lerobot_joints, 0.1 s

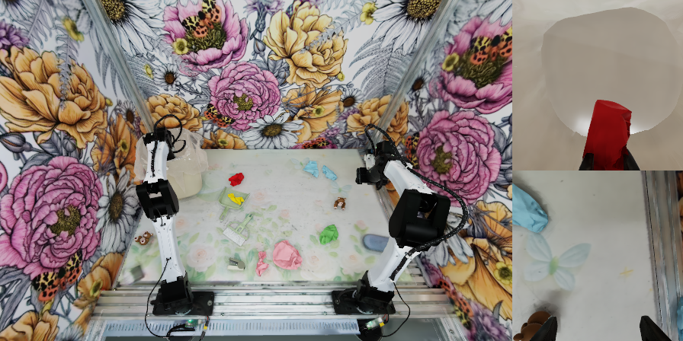R joints -14 108 87 -45 0 -8, 439 -417 130, 40 -11 -91, -13 -99 6, 63. L joints 14 146 149 -86 -1 0, 495 425 110, 11 5 -99, 23 -97 -3, 21. Camera -128 56 880, 64 0 -77, 0 -100 -1
{"right_j1.pos": -14.4, "right_j2.pos": 107.8, "right_j3.pos": 87.4, "right_j4.pos": -44.9, "right_j5.pos": 0.4, "right_j6.pos": -7.9, "right_grip.pos": 67, "left_j1.pos": 14.0, "left_j2.pos": 145.8, "left_j3.pos": 149.1, "left_j4.pos": -86.1, "left_j5.pos": -1.3, "left_j6.pos": 0.0, "left_grip.pos": 22}

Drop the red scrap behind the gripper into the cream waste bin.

{"right_j1.pos": -14.4, "right_j2.pos": 107.8, "right_j3.pos": 87.4, "right_j4.pos": -44.9, "right_j5.pos": 0.4, "right_j6.pos": -7.9, "right_grip.pos": 68, "left_j1.pos": 15.5, "left_j2.pos": 148.1, "left_j3.pos": 148.4, "left_j4.pos": -88.0, "left_j5.pos": -0.3, "left_j6.pos": 1.8, "left_grip.pos": 0}
